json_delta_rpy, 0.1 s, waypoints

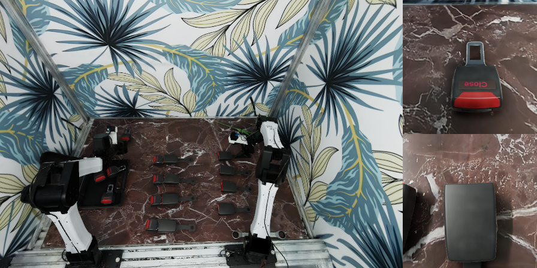R 456 -305 72, 0 63 -78, 100 1 0, 80. L 522 309 63, 83 -1 -56, -1 -100 0, 72. Camera -74 -72 894, 61 -6 -79, -4 -100 4

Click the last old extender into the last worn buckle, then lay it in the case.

{"right": {"position": {"x": -0.1, "y": -0.4, "z": 0.6}, "rotation": {"roll": -0.3, "pitch": -0.3, "yaw": -0.3}, "grip": 0.87}, "left": {"position": {"x": 17.6, "y": -5.7, "z": 5.6}, "rotation": {"roll": -0.1, "pitch": -1.5, "yaw": 0.1}, "grip": 0.78}}
